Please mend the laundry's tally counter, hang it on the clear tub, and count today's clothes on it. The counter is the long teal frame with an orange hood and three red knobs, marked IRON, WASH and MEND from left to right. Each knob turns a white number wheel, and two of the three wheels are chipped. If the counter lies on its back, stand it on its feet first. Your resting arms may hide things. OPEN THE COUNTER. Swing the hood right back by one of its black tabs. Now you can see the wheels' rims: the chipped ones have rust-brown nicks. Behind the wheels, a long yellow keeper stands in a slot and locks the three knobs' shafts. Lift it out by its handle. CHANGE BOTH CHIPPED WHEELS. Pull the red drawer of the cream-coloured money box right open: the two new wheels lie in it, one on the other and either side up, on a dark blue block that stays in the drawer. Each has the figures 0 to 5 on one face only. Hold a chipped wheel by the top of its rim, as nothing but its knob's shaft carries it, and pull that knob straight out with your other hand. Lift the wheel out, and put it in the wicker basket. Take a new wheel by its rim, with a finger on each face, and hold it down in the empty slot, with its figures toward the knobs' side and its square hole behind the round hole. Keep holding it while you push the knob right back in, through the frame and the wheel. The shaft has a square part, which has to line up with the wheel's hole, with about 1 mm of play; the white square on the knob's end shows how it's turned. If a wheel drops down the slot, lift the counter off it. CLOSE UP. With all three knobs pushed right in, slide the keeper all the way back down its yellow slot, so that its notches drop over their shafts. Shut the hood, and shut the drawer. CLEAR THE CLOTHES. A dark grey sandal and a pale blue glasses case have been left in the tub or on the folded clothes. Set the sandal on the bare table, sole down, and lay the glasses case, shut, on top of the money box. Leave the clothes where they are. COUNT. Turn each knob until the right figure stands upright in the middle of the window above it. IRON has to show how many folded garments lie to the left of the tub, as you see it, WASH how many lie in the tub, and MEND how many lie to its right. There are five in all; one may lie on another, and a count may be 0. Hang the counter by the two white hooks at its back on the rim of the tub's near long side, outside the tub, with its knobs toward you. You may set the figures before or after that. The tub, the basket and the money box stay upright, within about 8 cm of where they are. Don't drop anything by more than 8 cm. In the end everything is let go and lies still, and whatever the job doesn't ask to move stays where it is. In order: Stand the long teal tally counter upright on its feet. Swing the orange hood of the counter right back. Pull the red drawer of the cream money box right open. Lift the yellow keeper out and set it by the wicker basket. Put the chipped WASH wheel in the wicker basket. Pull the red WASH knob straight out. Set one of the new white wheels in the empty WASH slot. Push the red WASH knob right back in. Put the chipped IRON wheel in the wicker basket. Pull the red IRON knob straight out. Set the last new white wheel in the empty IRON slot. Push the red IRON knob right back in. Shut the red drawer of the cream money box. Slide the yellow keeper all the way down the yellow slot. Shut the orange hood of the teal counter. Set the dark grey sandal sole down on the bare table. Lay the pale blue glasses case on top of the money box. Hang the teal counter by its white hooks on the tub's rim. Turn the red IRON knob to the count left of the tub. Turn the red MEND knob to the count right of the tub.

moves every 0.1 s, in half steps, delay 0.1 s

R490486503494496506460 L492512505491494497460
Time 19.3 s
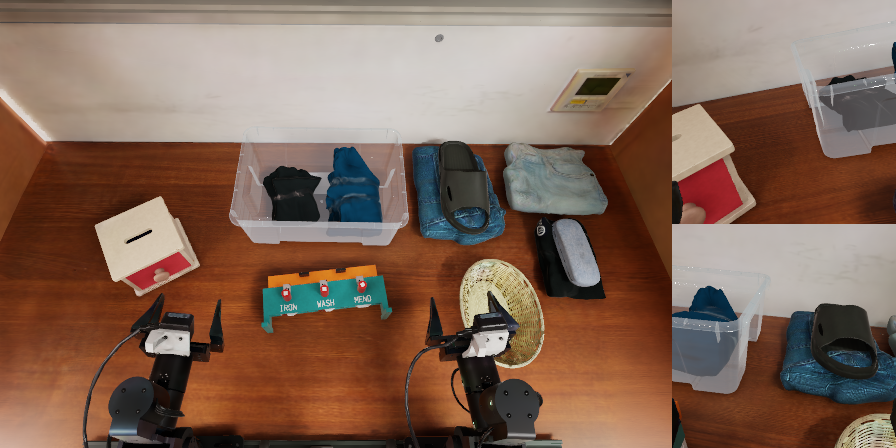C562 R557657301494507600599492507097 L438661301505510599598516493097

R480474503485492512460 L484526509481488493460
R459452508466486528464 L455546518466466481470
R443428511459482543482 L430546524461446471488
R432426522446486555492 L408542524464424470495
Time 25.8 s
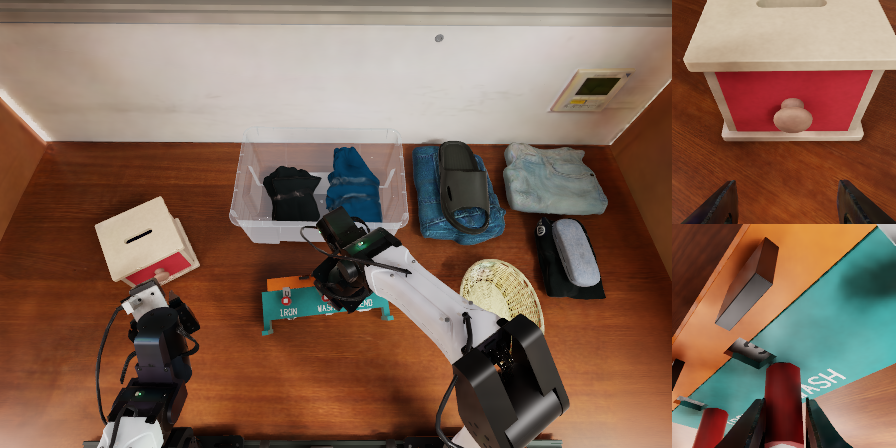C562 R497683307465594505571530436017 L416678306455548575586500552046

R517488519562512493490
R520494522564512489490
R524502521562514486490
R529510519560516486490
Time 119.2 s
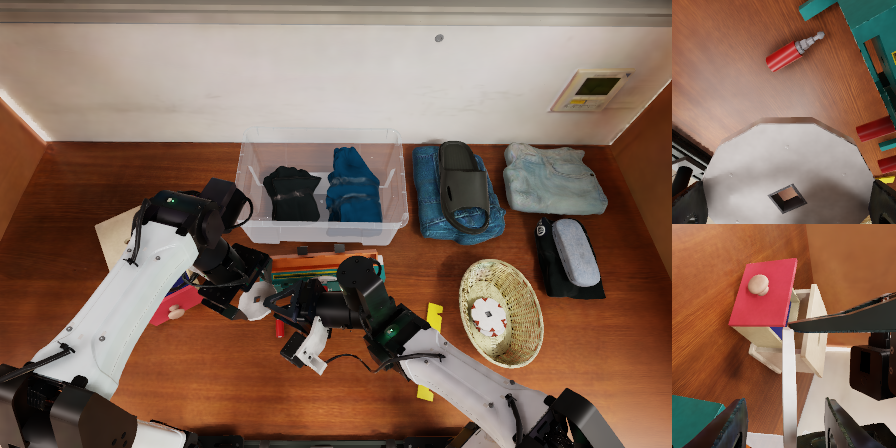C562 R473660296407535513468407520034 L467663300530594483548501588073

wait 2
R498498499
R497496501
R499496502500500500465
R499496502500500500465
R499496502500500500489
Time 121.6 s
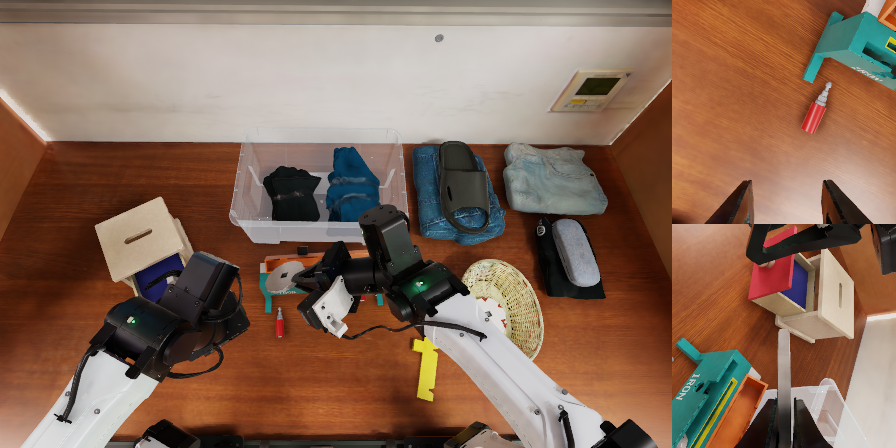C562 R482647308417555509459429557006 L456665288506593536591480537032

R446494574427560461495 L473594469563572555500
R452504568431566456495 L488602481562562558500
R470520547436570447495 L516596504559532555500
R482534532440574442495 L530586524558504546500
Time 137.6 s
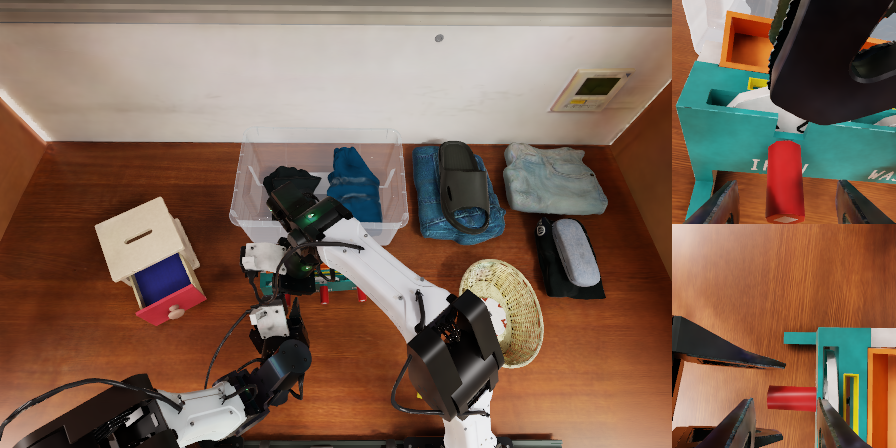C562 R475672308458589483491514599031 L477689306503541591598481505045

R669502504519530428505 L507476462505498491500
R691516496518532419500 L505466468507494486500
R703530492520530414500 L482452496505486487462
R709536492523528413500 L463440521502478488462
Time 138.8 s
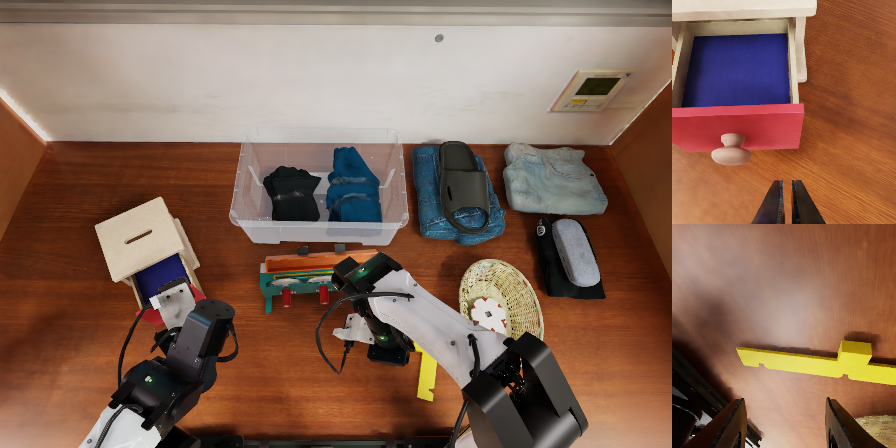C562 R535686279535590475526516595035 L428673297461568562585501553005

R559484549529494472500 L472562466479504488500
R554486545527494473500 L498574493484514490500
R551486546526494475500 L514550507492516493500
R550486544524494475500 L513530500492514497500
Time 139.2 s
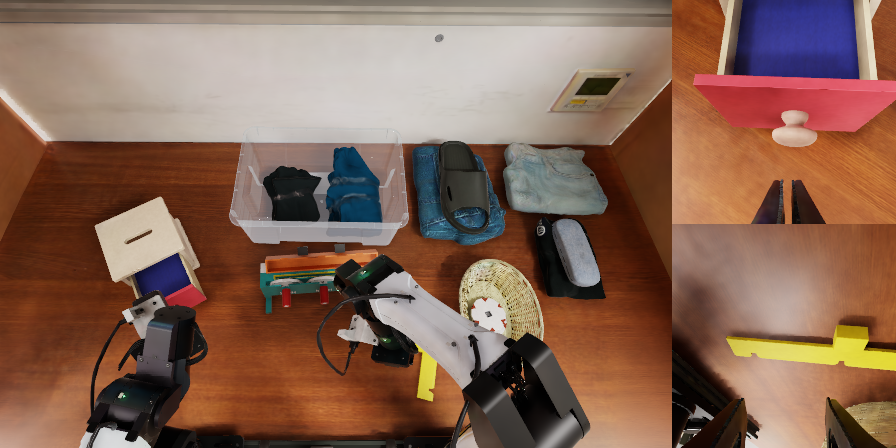C562 R537685280537590477528513595035 L424681293463573557584500554005

R545486540523492477500 L511512500497510497500
R538488535518490479500 L508504501499506497500
R532490529516490480500 L506504500
R527492525512492483500 L506504500
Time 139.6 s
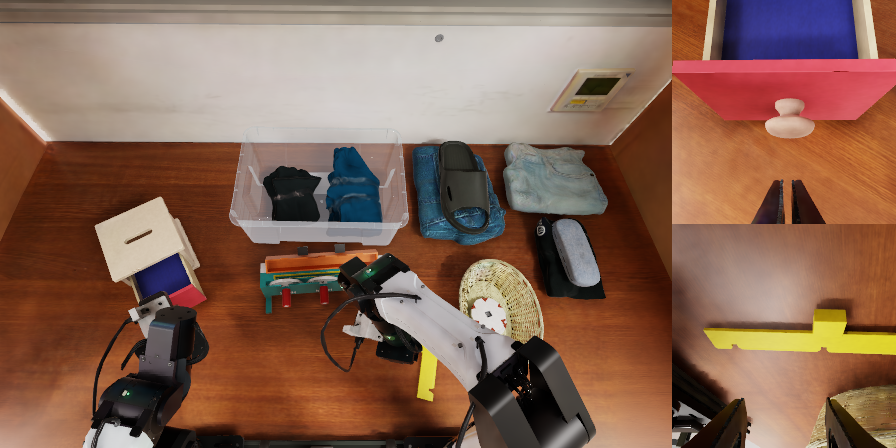C562 R540684283542589483527506596035 L424682293465574557586501551005

R521494518509494486500 L506502500
R516494514506494489500 L504502501
R511496510505496493500
R506498506
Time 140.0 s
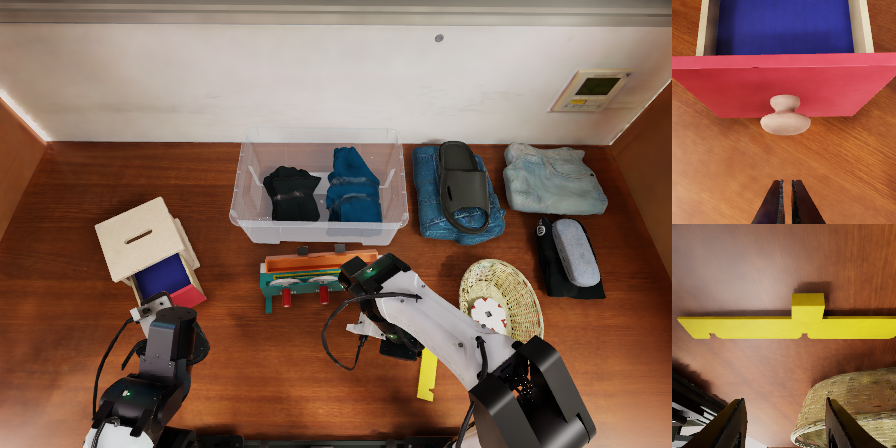C562 R542684285546588487525501597035 L425683293466575557586500550005

hold
hold
hold
hold
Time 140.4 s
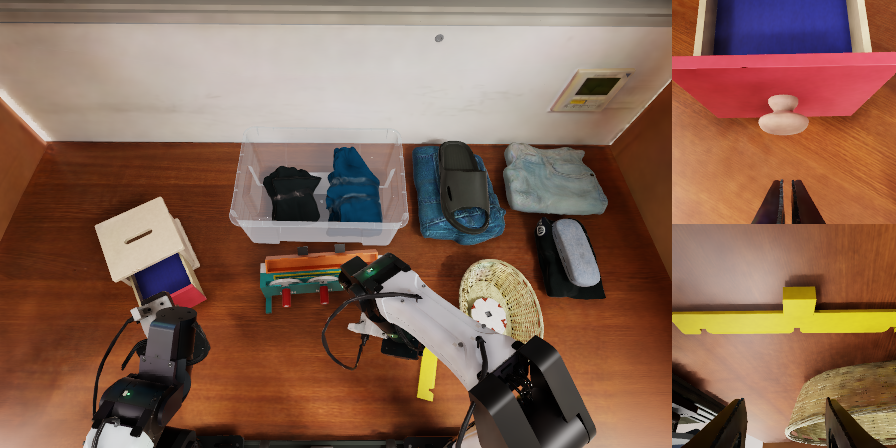C562 R543684286547587488525500597035 L425683293467575557586500550005

R501516496498500499511 L492522499496498501500
R506532496494502498511 L483544500493496502500
R510552497492502497505 L474554514491496501500
R510566502492500497500 L471550528491498501500
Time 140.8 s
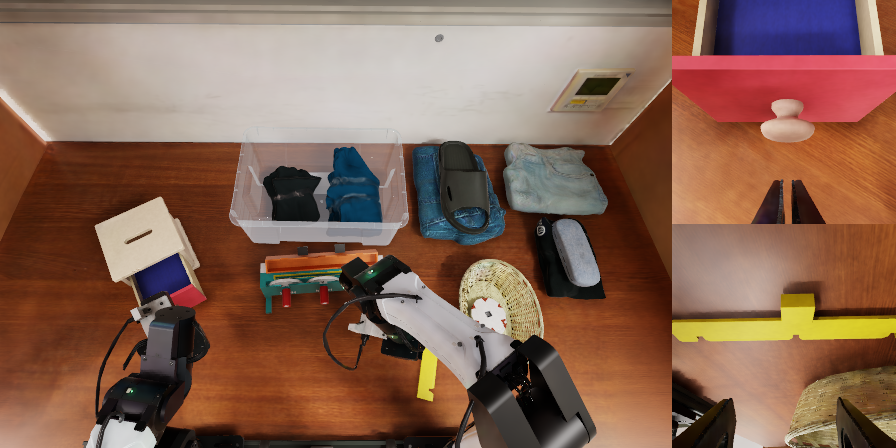C562 R543689287546588488526499596045 L422688296464574557584500554005

R511570500491498497500 L471530545494502500500
R509562499491498497500 L470516553494506500500
R507550498491498497500 L470504559496506499500
R506542496493498495500 L472486573503508499500
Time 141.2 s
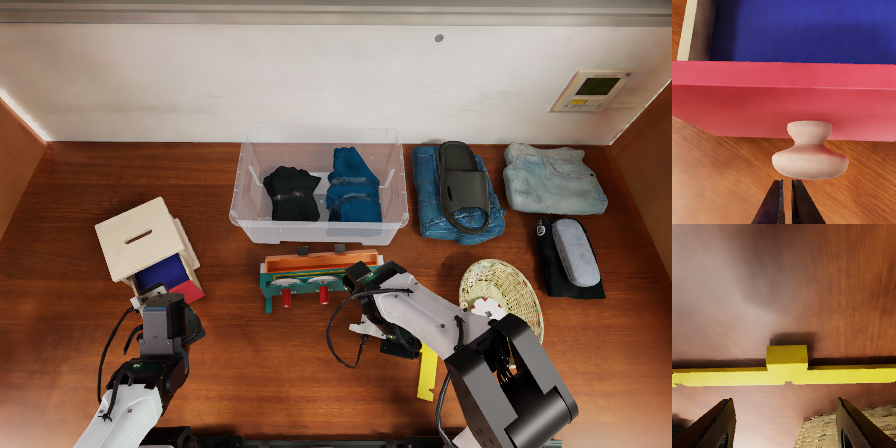C562 R544698288546588488527500596045 L416694303464577552584502555005

R505528493493498495500 L482478562504508499500
R505524493495498496500 L485478558504508499500
R502524494 L483480558506506500500
R502524494494498498500 L481478559506504500500
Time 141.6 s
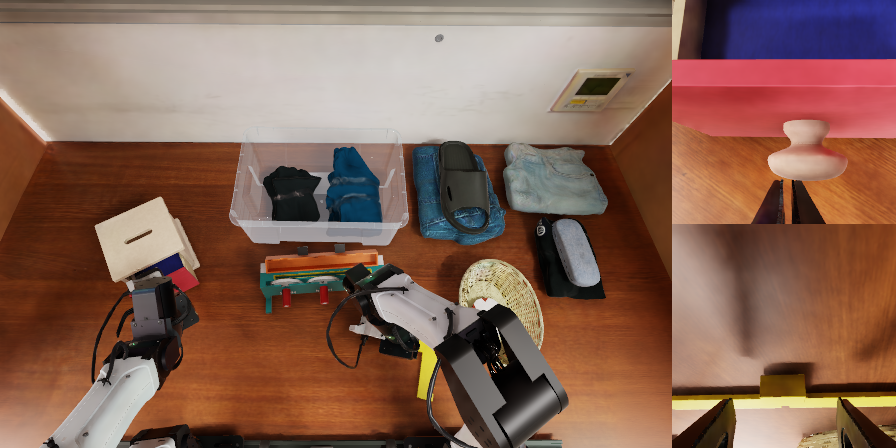C562 R544700288546588488526499596045 L413694309466577553585502553005

R503522492492498497500 L485478548506504500500
R503516492492498497500 L486478544506504500500
R505512491492498497500 L487480542506502500500
R505512491494498498500 L490480541506502500500
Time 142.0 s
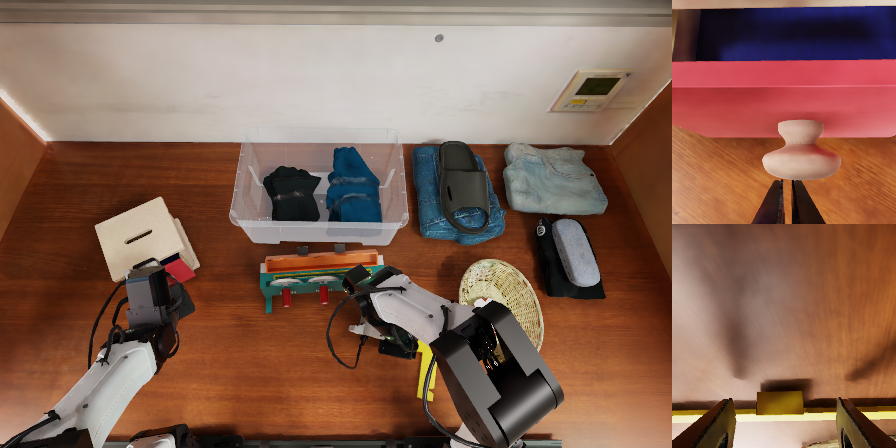C562 R544702288546588488526499597045 L411693313466577554586501552005

R503510492494498498500 L491480537506502500500
R503508492494498498500 L490480535506502500500
R502508494 L489478536506502500500
R501506498 L488478538506502500500
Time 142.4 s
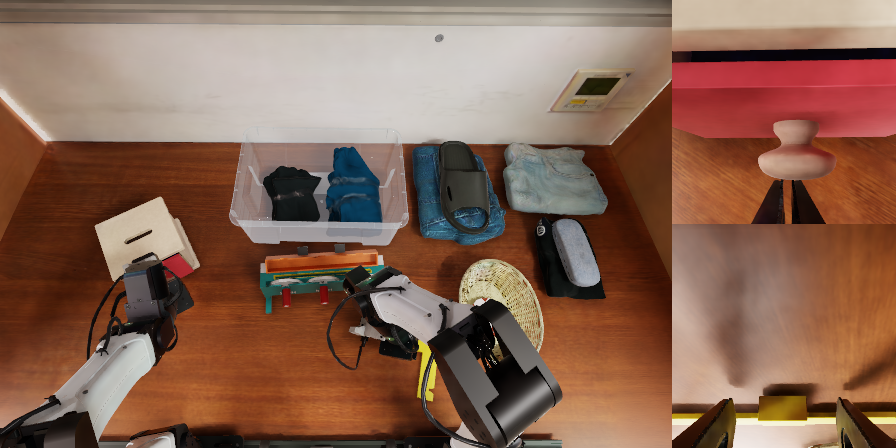C562 R544703288546588487525501597045 L410693316467577554586501551005

R501504498 L490480535508502501500
L494480530508500501500
L496482522
L497484520
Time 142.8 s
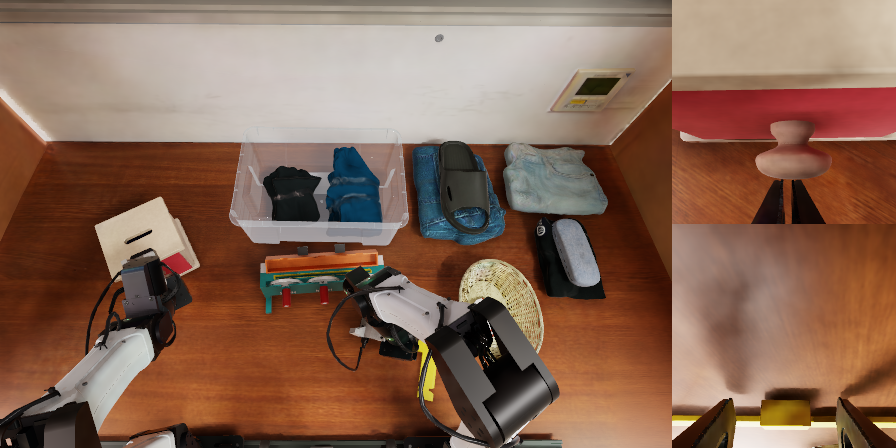C562 R544703288547587487525501597045 L409693318467577555586501551005

L497482520
L495484519
L496484518
L498492510
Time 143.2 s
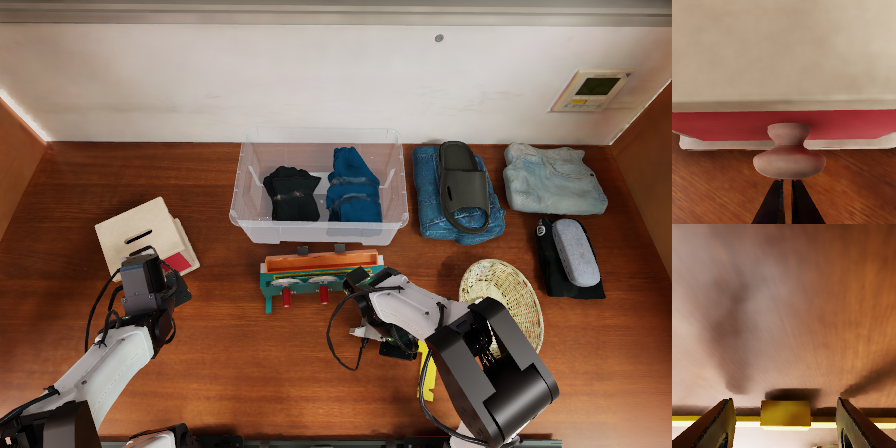C562 R544703288547587487525501597045 L409692319467576556586500551005

L500494506
L498494506
L499496504
L499496504
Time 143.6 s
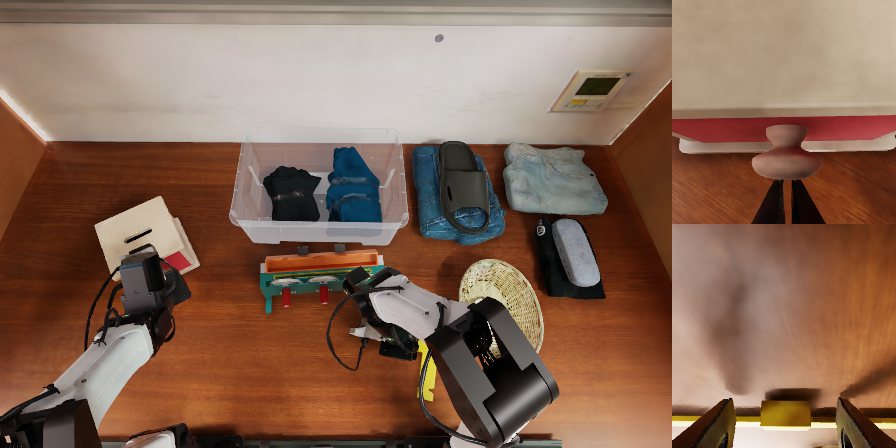C562 R544703288547587487525501597045 L409691320467575557586500551005

hold
hold
hold
hold
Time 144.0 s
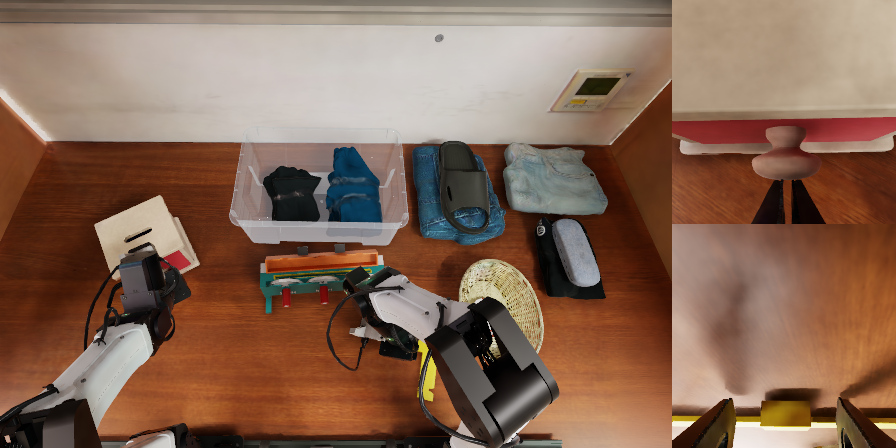C562 R544703288547587487525501597045 L409691320467575557586500551005

hold
R497500501500500500464 L513490481507502505540
R496502505502500501464 L526478463516504508540
R483482513504500501483 L535462438530502517520
R470460519505498504489 L540460423534500523500
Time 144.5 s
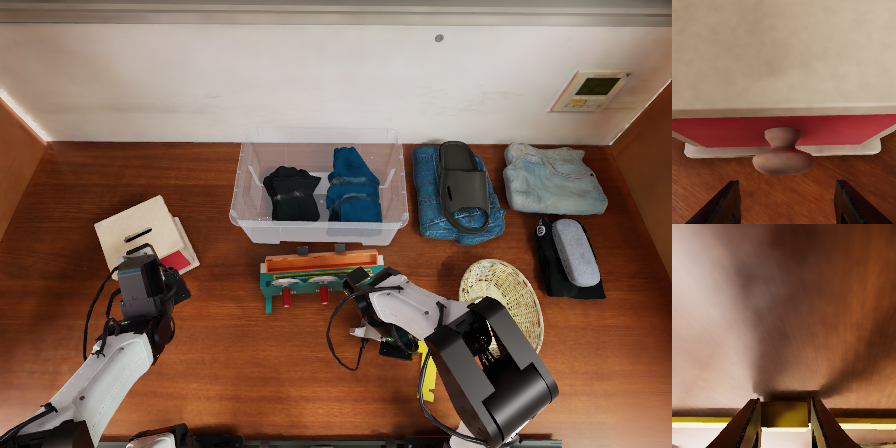C562 R544703288547587487525502597022 L412685318465567566587498549045

R450420527507498505489 L542472426530504522500
R432388529508498507489 L538482435525508520500
R419386547535510515490 L556512467508536507500
R413396564562524522490 L574536495496562499500
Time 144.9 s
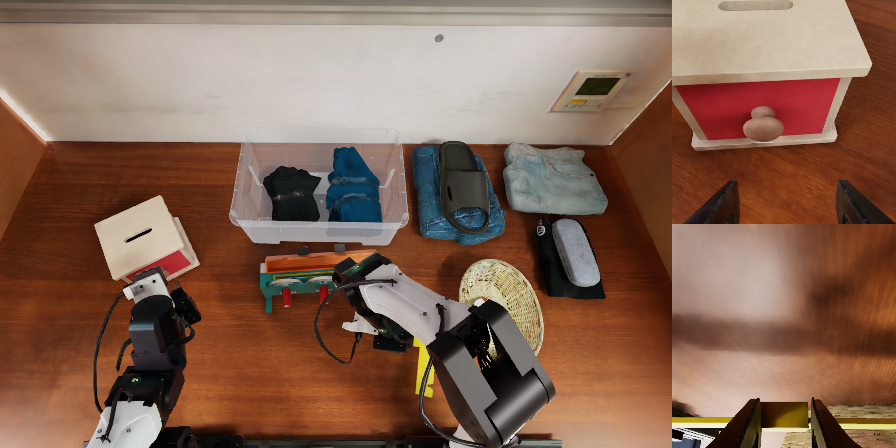C562 R538691291548587488523500597022 L419677310465549580590496543045

R412404573579538529490 L606544506492592493500
R413408575586548533490 L632544501495610492500
R413408581591554541490 L648530483505622491500
R413402581591558548490 L656514467513628492500
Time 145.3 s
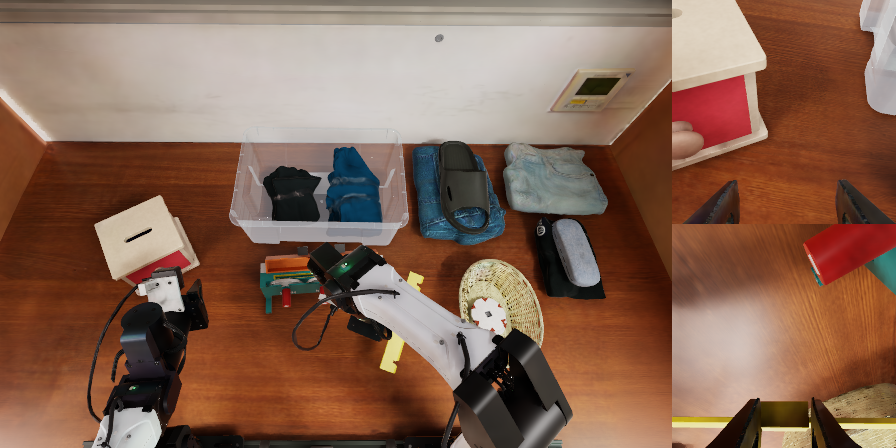C562 R524681302533593516542470585022 L433678315504547588600492500045

R416396574588562555490 L653496440526630492500
R418394568584562562490 L649480422536630489500
R421392559579562571490 L629474413538616490500
R427392550573562575490 L611474410536600489500
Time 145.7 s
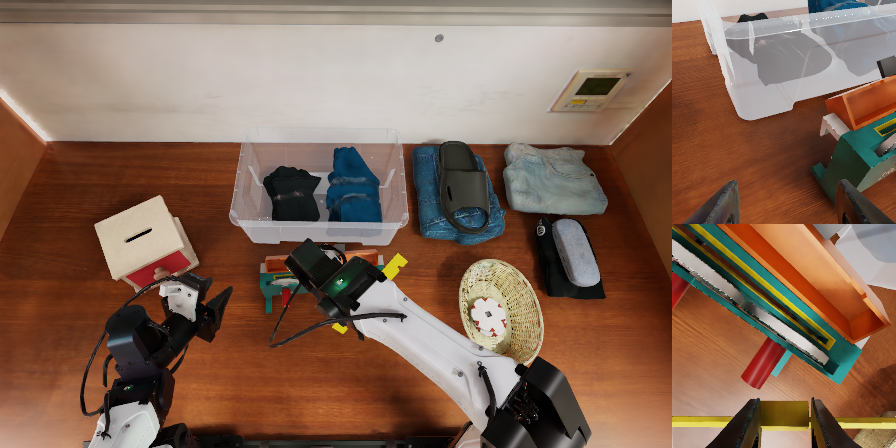C562 R509670314514586549574458553022 L450673310554532578583493445045

R437398535564560581490 L577486428526568492500
R447408523557558582490 L549500446513542494500
R466448511543550569490 L528514459502524494500
R483480507531542556490 L518520468498514495500
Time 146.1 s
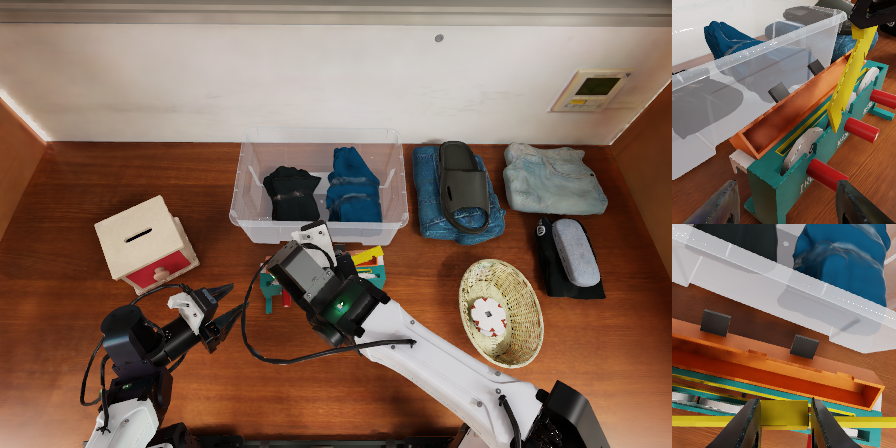C562 R496658321497568573596483520022 L458668304573522565566500425045

R497516501519528535490 L514522473497510497500
R503530499513518522490 L511524474494506498500
R501530496510512514490 L509518482496504499500
R496528499507508509490 L504510489
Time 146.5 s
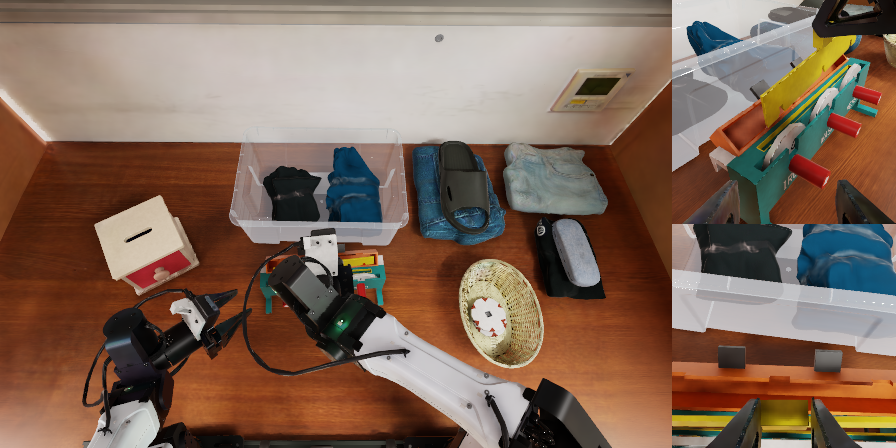C562 R496665322495562578600496509022 L460670301576522562564498423045

R494514498506506506490 L502504494
R497504497503504503490
R497492497506504502490
R494488498506504502490
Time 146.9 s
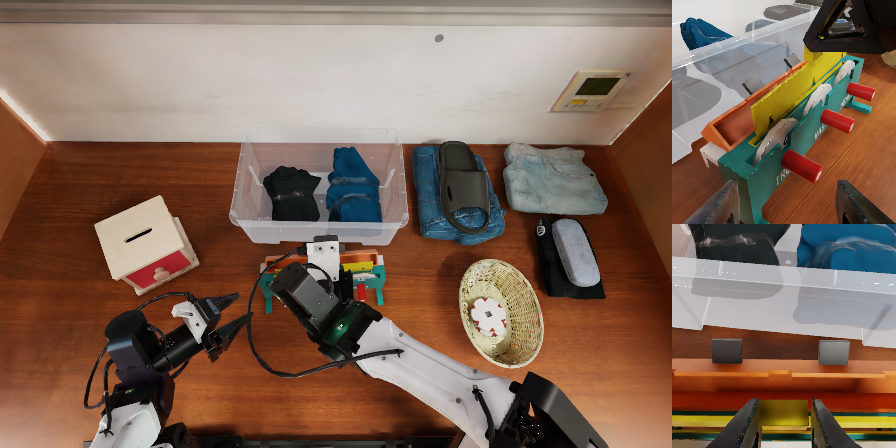C562 R496668322495562578600498508022 L460671301576522561563498422045

R497490497506502502490
R497490497
R499490497
R498490499
